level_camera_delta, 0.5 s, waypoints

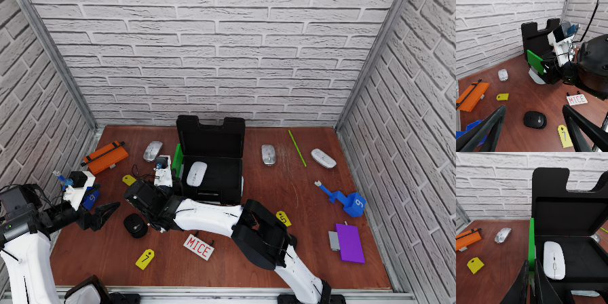R -174 698 481, 7 27 96, 100 -2 -6, 10. L -334 637 357, 57 41 71, 78 1 -63, 90. Camera 881, 1 77 63, 100 -2 0

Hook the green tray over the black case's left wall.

R500502501502500502490 L500500500500500500501
